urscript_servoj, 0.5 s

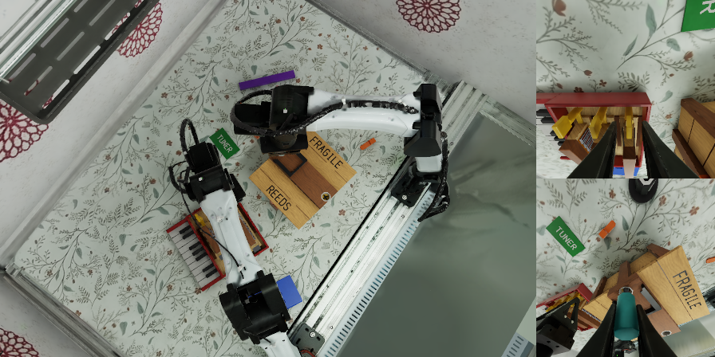R joints 30 118 112 -86 -1 78, 331 -103 154, 0 0 -100, -74 -67 0, 24. L joints -31 132 111 -71 0 -11, 379 75 60, 0 0 -100, -36 -93 0, 32. Camera 219 106 985, 11 -15 -98, -81 -59 0
servoj([0.5309, 2.0545, 1.9493, -1.5036, -0.0221, 1.3650]) # right
rq_move(190) # right
servoj([-0.5430, 2.2985, 1.9450, -1.2325, 0.0068, -0.1860]) # left
rq_move(167) # left

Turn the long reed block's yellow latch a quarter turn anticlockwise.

servoj([0.5366, 2.0462, 1.9344, -1.4895, -0.0107, 0.0914]) # right
rq_move(221) # right
rq_move(169) # left
